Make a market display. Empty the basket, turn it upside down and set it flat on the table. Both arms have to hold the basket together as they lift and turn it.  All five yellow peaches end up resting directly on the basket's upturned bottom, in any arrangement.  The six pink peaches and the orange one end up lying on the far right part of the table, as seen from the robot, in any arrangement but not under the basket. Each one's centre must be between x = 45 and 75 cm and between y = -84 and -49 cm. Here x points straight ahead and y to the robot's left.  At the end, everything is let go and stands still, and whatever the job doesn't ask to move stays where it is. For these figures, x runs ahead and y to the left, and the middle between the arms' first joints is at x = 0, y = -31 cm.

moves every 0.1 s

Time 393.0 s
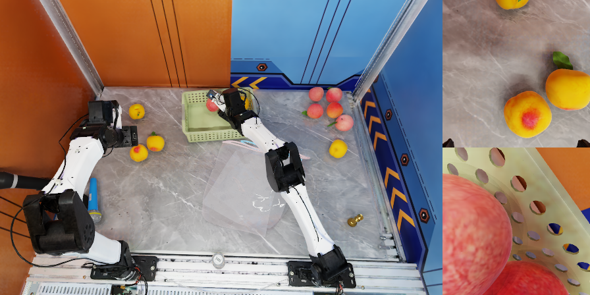C560 R502728438485557580558440554055 L411700377495584554600500509082

R503474489495500498500
R504465487494500497500
R503455488496500498500
R502448489
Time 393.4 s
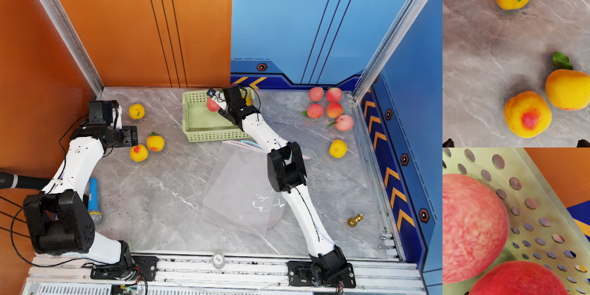C560 R503723435486563576557442558055 L411700377495584554600500509082

R502443490
R503440492
R503445494502503503500
R504454493502505504500
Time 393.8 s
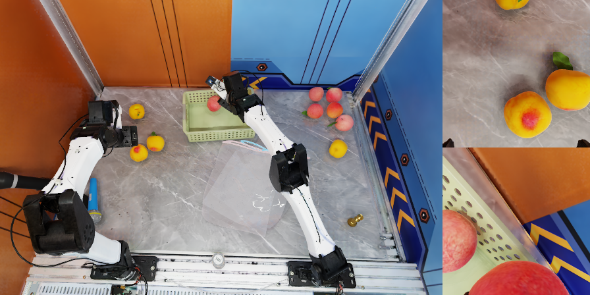C560 R503706434485561578558442556055 L411700377495584554600500509082

R506464491501508506500
R506462491502510508500
R514459489500513509500
R521456488499515510500
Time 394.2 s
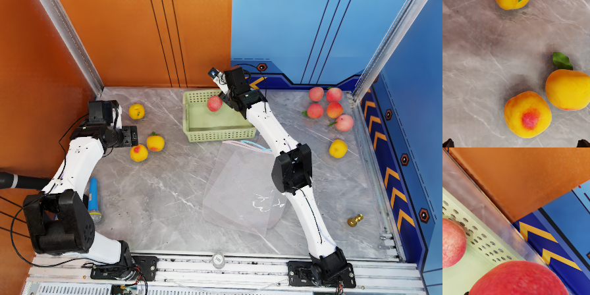C560 R505696432488560579567446551055 L411700377495584554600500509082

R532466487496516509500
R540475487495515508500
R548487487495515508500
R554495489496515508500
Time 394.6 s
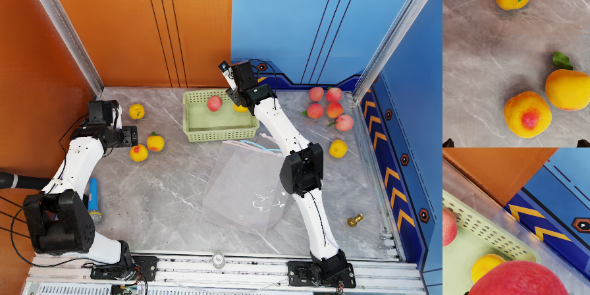C560 R515691426494564577577455544055 L411700377495584554600500509082

R549497493499514508500
R544493496503513509500
R540491496505512510500
R542490495505512510500
